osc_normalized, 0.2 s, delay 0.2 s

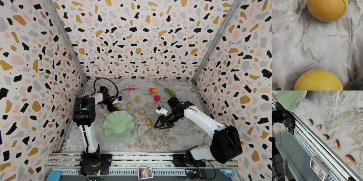R 167 -101 150, -26 72 -65, 19 -62 -76, 66. L 410 215 24, 20 -54 -82, -97 -21 -11, 78. Camera -137 54 876, 65 -1 -76, 0 -100 1

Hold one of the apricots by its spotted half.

[0.000, 0.000, 0.000, 0.000, 0.000, 0.000, -0.41, 0.003, 0.003, 0.001, 0.007, 0.004, 0.001, -0.62]
